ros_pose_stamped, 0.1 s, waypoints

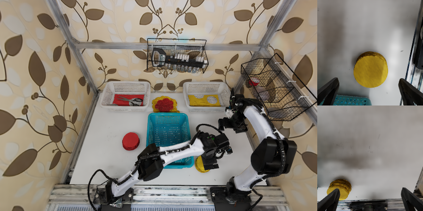R 300 -332 151, -1 0 -100, -7 -100 0, 93. L 161 -199 105, 3 -31 -95, -100 -7 -1, 92. Camera -99 76 900, 62 -1 -79, -1 -100 0
right_pose: {position: {x: 0.2999, y: -0.3318, z: 0.1514}, orientation: {x: -0.999, y: 0.036, z: 0.006, w: 0.001}}
right_gripper: {position: 0.0928}
left_pose: {position: {x: 0.1614, y: -0.1988, z: 0.1047}, orientation: {x: 0.720, y: -0.675, z: 0.120, w: 0.103}}
left_gripper: {position: 0.0921}

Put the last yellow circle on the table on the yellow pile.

right_pose: {position: {x: 0.2999, y: -0.3316, z: 0.1506}, orientation: {x: -1.000, y: 0.030, z: 0.006, w: -0.001}}
right_gripper: {position: 0.0930}
left_pose: {position: {x: 0.1579, y: -0.1903, z: 0.1255}, orientation: {x: 0.724, y: -0.675, z: 0.104, w: 0.096}}
left_gripper: {position: 0.0930}
